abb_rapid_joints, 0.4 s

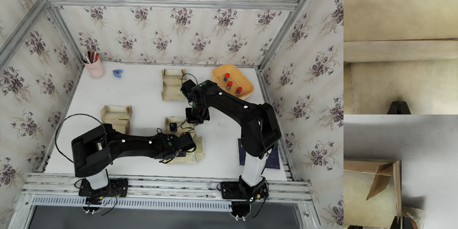R joints 34 112 87 -68 -2 32, 283 -95 80, -3 1 -100, 5 -100 -1, 1. L joints -68 100 54 -24 -16 -66, 181 -11 18, 39 -18 -90, -1 -98 19, 0. Camera -118 15 832, 51 0 -86, 2 -100 1
T_ROB_R: MoveAbsJ [34.1,111.6,87.0,-68.4,-1.5,32.3], vmax, fine, tool0;
T_ROB_R: g_MoveTo 1.4;
T_ROB_L: MoveAbsJ [-67.8,100.3,54.4,-24.2,-15.9,-66.4], vmax, fine, tool0;
T_ROB_L: g_MoveTo 0.0;

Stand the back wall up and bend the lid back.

T_ROB_R: MoveAbsJ [32.6,118.0,91.7,-76.7,-7.2,30.1], vmax, fine, tool0;
T_ROB_R: g_MoveTo 0.0;
T_ROB_L: MoveAbsJ [-67.3,101.4,54.1,-23.1,-13.6,-65.5], vmax, fine, tool0;
